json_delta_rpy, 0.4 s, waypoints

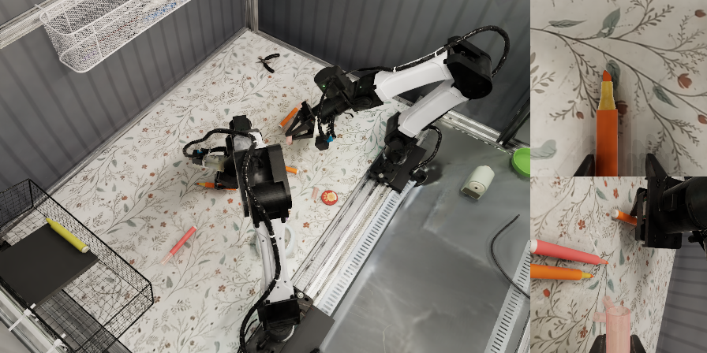R 261 -126 120, 49 67 -55, 51 30 81, 14. L 374 73 21, 44 24 -87, 47 -88 -1, 36. Camera -95 497 998, 32 -44 -84, -81 -59 0

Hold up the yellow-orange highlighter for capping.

{"right": {"position": {"x": 0.2, "y": 0.1, "z": 0.6}, "rotation": {"roll": 0.1, "pitch": -0.3, "yaw": 0.0}, "grip": 0.00}, "left": {"position": {"x": -4.5, "y": 6.7, "z": -6.6}, "rotation": {"roll": 0.3, "pitch": 1.0, "yaw": 0.1}, "grip": 0.00}}
